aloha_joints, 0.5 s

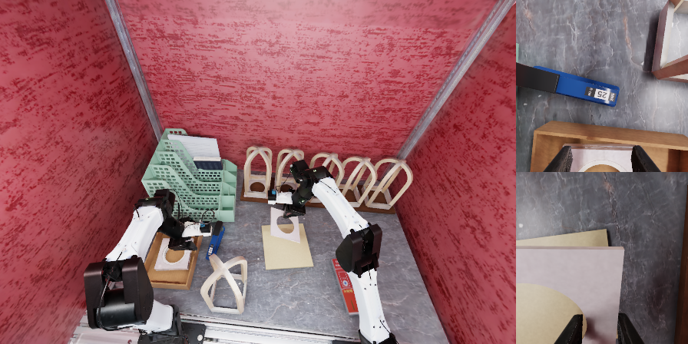R joints 26 136 138 -83 -20 -65, 415 -41 135, -3 37 -93, 100 5 -1, 26. L joints 13 86 66 -71 27 97, 262 289 126, 9 -44 -89, -99 -12 -4, 45. Camera -78 53 872, 69 4 -72, 9 -100 3
[0.226, 1.499, 1.151, -1.232, 0.463, 1.694, 0.51, 0.446, 2.379, 2.411, -1.454, -0.358, -1.139, 0.29]

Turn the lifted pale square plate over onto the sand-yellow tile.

[0.314, 1.415, 1.023, -1.206, 0.142, 1.787, 0.51, 0.550, 2.352, 2.161, -1.354, -0.066, -1.030, 0.00]
